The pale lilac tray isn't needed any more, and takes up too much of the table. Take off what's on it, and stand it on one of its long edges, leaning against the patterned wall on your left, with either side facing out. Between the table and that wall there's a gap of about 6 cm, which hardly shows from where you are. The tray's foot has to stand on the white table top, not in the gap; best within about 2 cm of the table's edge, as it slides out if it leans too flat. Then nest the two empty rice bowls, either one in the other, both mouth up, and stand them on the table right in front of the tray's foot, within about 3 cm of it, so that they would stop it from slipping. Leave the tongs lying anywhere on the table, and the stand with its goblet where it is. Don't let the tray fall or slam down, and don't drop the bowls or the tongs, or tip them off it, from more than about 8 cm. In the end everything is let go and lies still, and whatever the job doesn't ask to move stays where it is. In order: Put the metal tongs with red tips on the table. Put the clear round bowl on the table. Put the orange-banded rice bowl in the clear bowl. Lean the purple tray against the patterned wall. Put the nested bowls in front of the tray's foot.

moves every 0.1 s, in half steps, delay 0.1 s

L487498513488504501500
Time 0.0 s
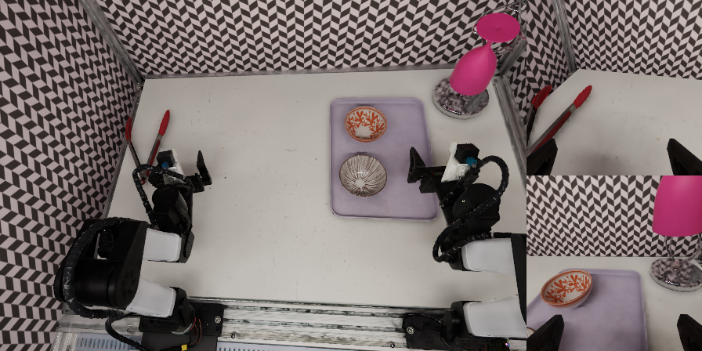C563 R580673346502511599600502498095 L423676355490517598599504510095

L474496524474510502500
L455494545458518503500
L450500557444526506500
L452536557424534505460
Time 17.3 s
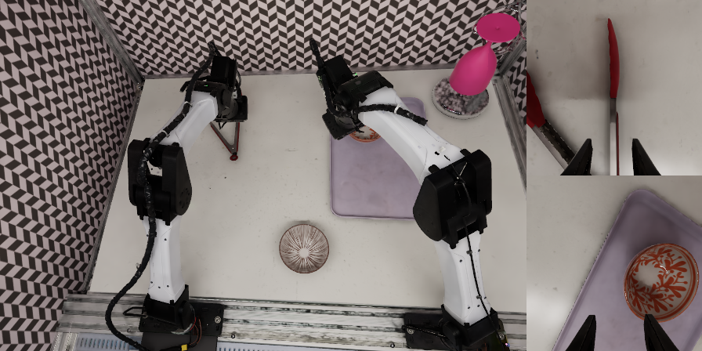C563 R532682374514592536588471539038 L454691399504590544599501488034

R502514496492490497500
R498510498496494500500
R494508504
R494508506
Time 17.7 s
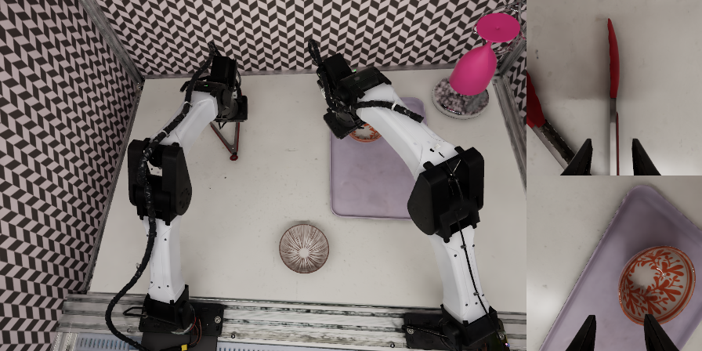C563 R533683373516593533585470543038 L454691399504590544599501488034

R494508504
R494508504
R494508504
R494506504
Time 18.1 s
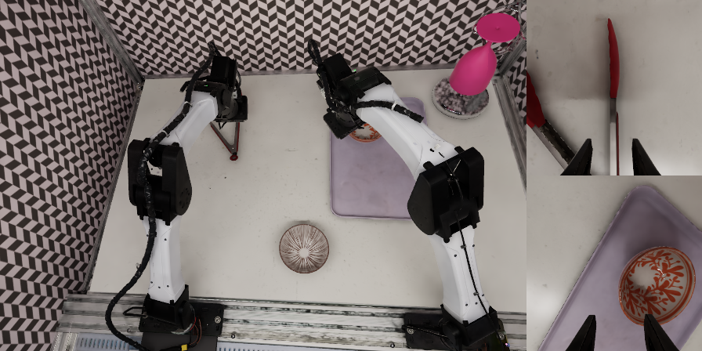C563 R533683373515593533585471543038 L454691399504590544599501488034

R496506504
R498502504
R498498504
R498496502
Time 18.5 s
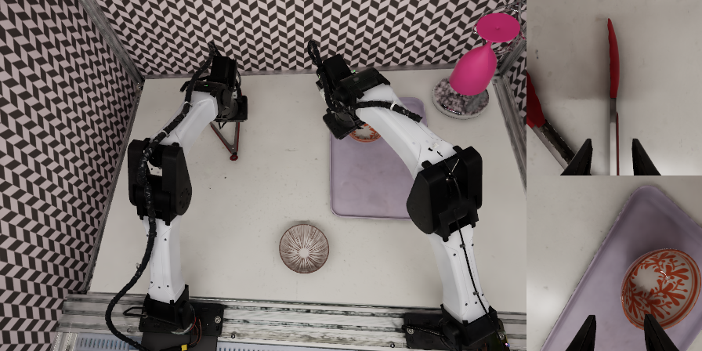C563 R533684374514593533585472544038 L454691399504590544599501488034

R498496502
hold
hold
hold
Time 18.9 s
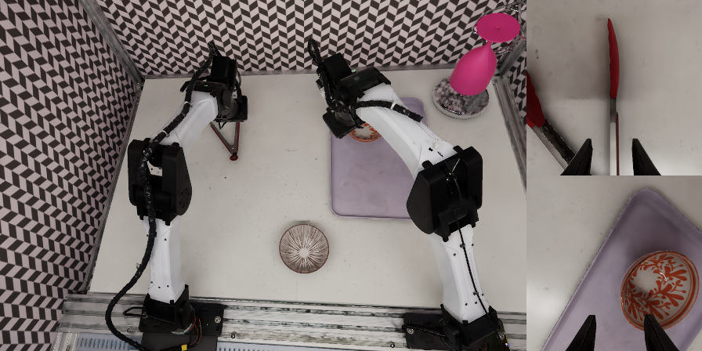C563 R532684374514593533586472543038 L454691399504590544599501488034

hold
R508522501
R516542505
R522558507
R524560504
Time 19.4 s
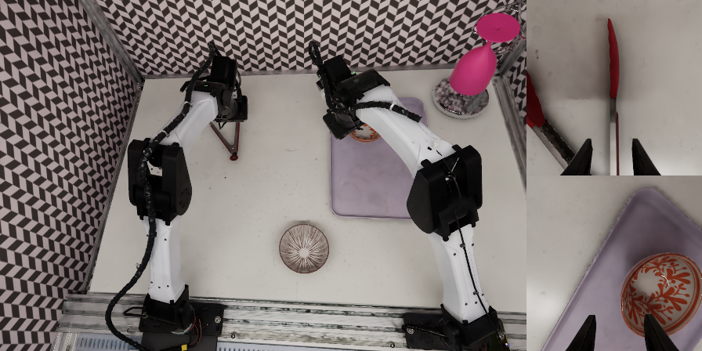C563 R534689374515594532586472543038 L454691399504590544599501488034

R515548509
R509542509
R503526508
R500514504
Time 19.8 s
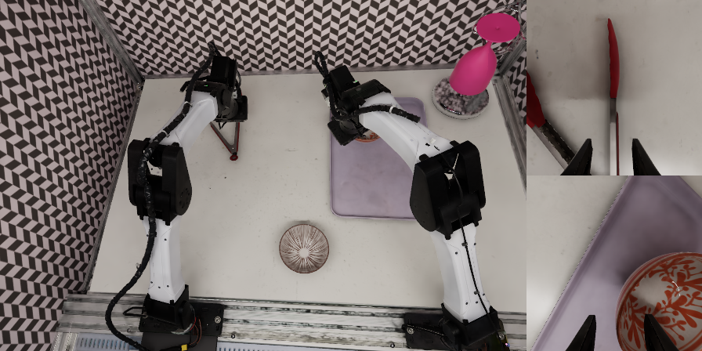C563 R536696376514593533586472543038 L454691399504590544599501488034

R502508500500498500461
R502508496498498498461
R504508494498498498483
R504508494
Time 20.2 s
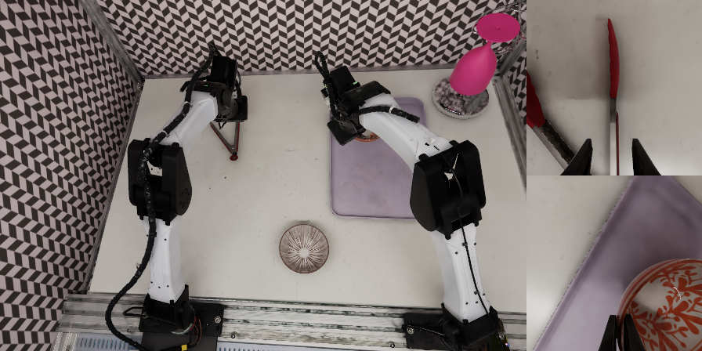C563 R536696376514593534586472543004 L454691399504590544599501488034

R504508494
R504508494
R504476494
R504446494
R490410471
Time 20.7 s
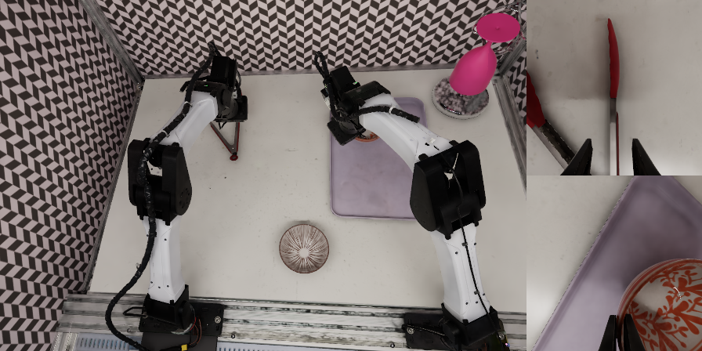C563 R536695375514594532585472544004 L454691399504590544599501488034

R475380452
R452378413
R432370378506502500497
R420370359510502501497
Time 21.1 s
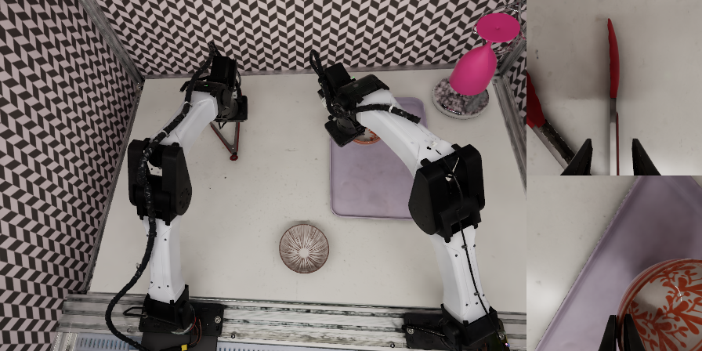C563 R530686365515595528584473547004 L454691399504590544599501488034

R426384353512506501497
R436410354510510499497
R442432356510514497497
R444448355510514497497
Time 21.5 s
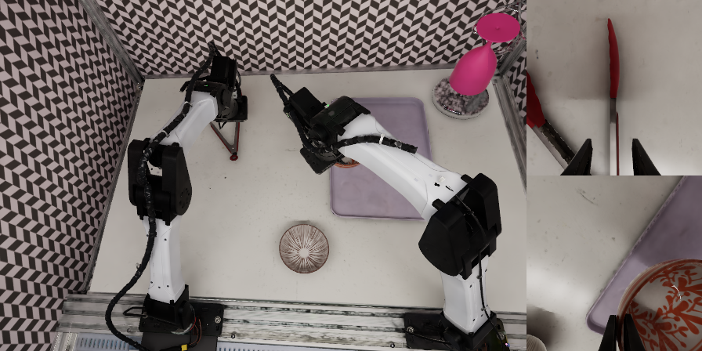C563 R512675338513595530582473550004 L454691399504590544599501488034

R444456355510514499497
R444464357510516501497
R445470361512516501497
R447486365512516501497
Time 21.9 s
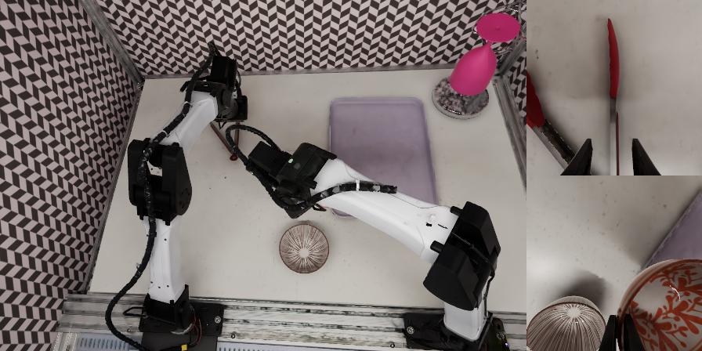C563 R499675316513595529582473551004 L454691399504590544599501488035

R449498367512516501497
R461502390512516501497
R470506412512518499497
R493504456512516497497
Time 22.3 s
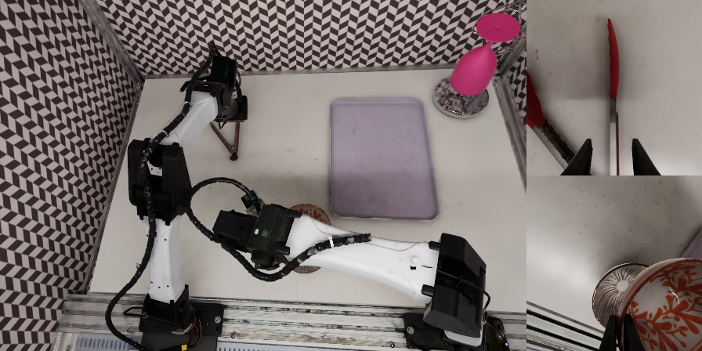C563 R488677293510595530583475550004 L454691399504590544599501488035

R509500489510516493497
R519488511512512495497
R521484515512508495497
R519482515510506495497
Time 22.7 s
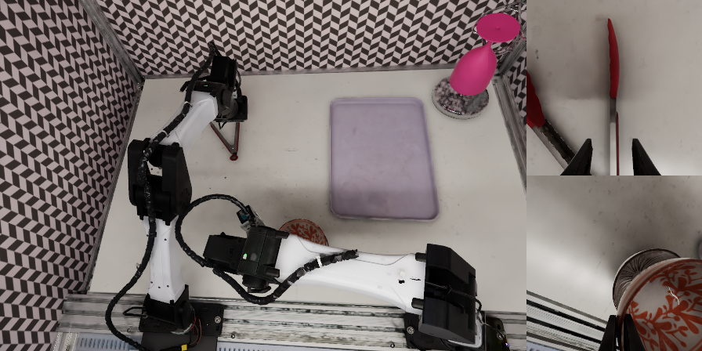C563 R487679291512594531585474546004 L454691399504590544599501488035

R519482513510506495497
R517484511508504495497
R513486507506502496497
R506486504
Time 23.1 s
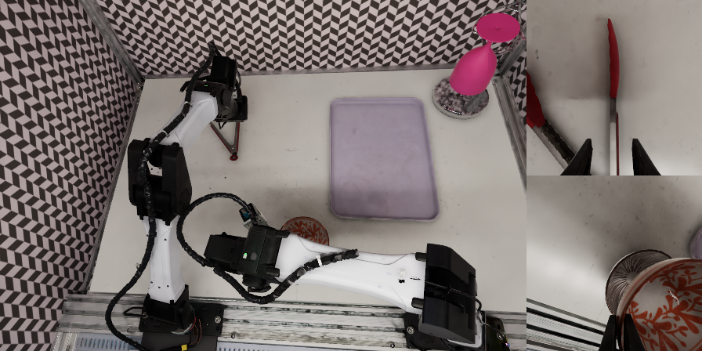C563 R489679292515593533585471544004 L454691399504590544599501488035

R502488502
R498488500
R494490500
R494492500
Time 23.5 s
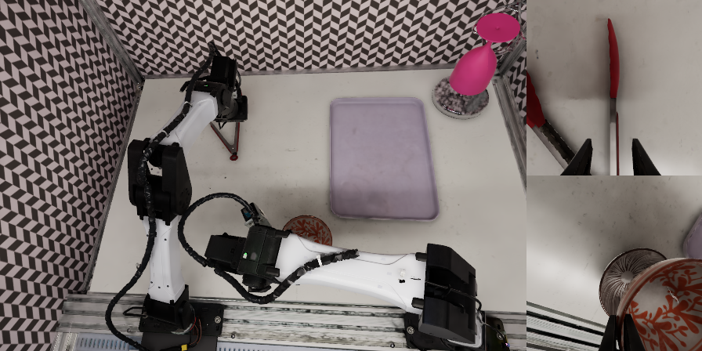C563 R489678292516593534585469544004 L454691399504590544599501488035

R496494500
R498496498
R498496498
R498496498
R498496498
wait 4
